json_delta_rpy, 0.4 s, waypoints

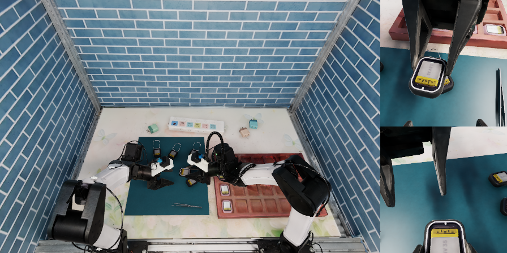R 280 53 90, 10 91 -41, 99 -12 -3, 36. L 258 129 96, 10 -85 -51, -99 -13 2, 55. Camera -121 65 881, 64 -2 -77, -1 -100 2

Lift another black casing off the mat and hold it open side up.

{"right": {"position": {"x": 15.8, "y": -48.2, "z": 9.2}, "rotation": {"roll": -0.4, "pitch": 0.0, "yaw": -25.5}, "grip": 0.31}, "left": {"position": {"x": -5.9, "y": -51.4, "z": -23.2}, "rotation": {"roll": -0.6, "pitch": -0.9, "yaw": 23.2}, "grip": 0.60}}
